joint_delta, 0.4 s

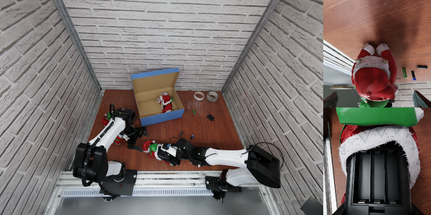R joints 66 82 33 6 -10 -8, 128 35 70, 15 71 -69, 98 -22 -2, 67. L joints -8 75 52 -71 35 -82, 168 184 127, -14 -56 -82, 97 -25 0, 93. Camera -135 83 886, 61 1 -79, 7 -100 4

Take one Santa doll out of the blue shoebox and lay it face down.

R501508500497515500460 L500500500500500500501
